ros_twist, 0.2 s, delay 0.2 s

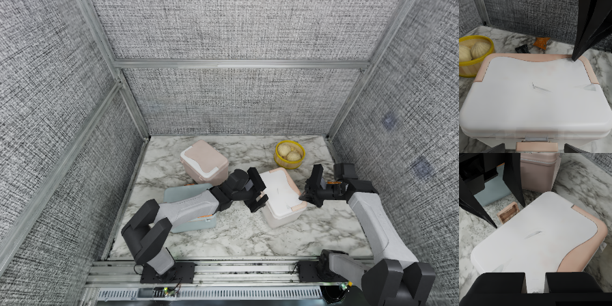R 234 -232 168, 34 69 -64, 89 -45 -1, 0. L 256 -63 139, 29 -82 -49, -94 -34 0, 74. Camera -121 66 900, 63 -1 -77, -1 -100 0

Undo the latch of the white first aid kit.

right_twist: {linear: {x: 0.000, y: 0.000, z: 0.000}, angular: {x: 0.02, y: 0.00, z: 0.00}}
right_gripper: {position: 0.000}
left_twist: {linear: {x: -0.006, y: -0.010, z: -0.010}, angular: {x: 0.00, y: 0.00, z: 0.01}}
left_gripper: {position: 0.056}
